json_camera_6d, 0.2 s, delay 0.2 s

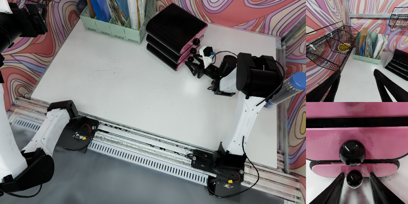R 190 -207 813, -71 -57 41, 69 -66 30, 54. L -331 -249 440, 4 -78 63, 100 4 -1, 72. Camera 696, 0 -39 -92
{"right": {"position": [0.190, -0.207, 0.813], "rotation": [-0.097, -0.494, -0.864, 0.694, -0.656, 0.298], "gripper": 0.054}, "left": {"position": [-0.331, -0.249, 0.440], "rotation": [0.012, -0.628, -0.778, 0.999, 0.035, -0.013], "gripper": 0.072}}

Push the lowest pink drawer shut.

{"right": {"position": [0.184, -0.209, 0.809], "rotation": [-0.085, -0.481, -0.872, 0.677, -0.670, 0.304], "gripper": 0.055}, "left": {"position": [-0.331, -0.249, 0.440], "rotation": [0.011, -0.629, -0.777, 0.999, 0.033, -0.013], "gripper": 0.072}}
